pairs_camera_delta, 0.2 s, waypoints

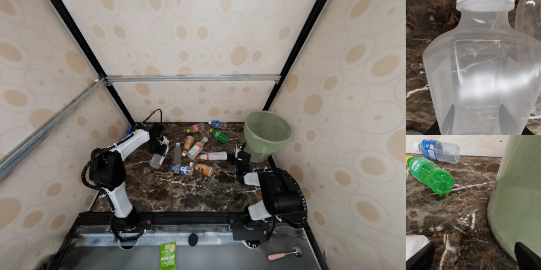R 236 130 843, 11 -37 92, 99 1 -11, 95. L -285 127 810, -2 60 80, 97 21 -14, 51. Camera 799, 1 -64 -77

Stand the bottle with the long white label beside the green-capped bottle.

R: position x=+0 y=+0 z=+0 rotation rx=+0.0 ry=+0.0 rz=+0.1 | L: position x=-5 y=-49 z=+1 rotation rx=+14.5 ry=-1.5 rz=-0.1 grip=-41
